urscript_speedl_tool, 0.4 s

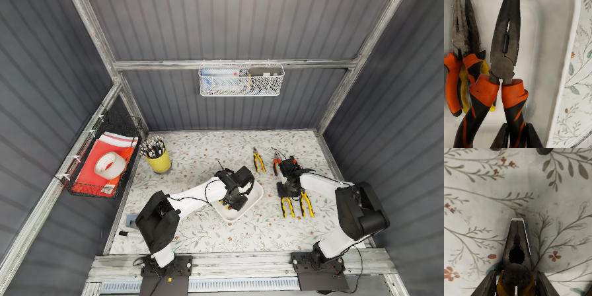R 306 865 391, 4 98 17, 100 -4 1, 37. L 58 785 312, 21 97 10, 72 -8 -69, 15. Camera 884, -1 78 62, 100 1 0

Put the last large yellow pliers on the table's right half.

speedl(in_tool([-0.005, 0.000, -0.002, 0.00, -0.03, 0.01]), a=5) # right
rq_move(106) # right
speedl(in_tool([-0.030, -0.022, 0.109, 0.04, 0.00, 0.01]), a=5) # left
rq_move(255) # left
